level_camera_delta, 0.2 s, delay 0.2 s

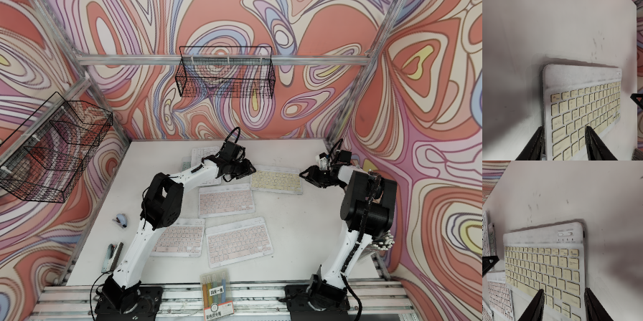R 292 747 510, -52 71 48, 76 64 -11, 42. L 43 750 544, 63 70 33, 76 -64 -9, 43. Camera 797, 0 78 63, 100 0 0

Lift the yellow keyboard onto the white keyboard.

R503507512503496499499 L501496499502496499499
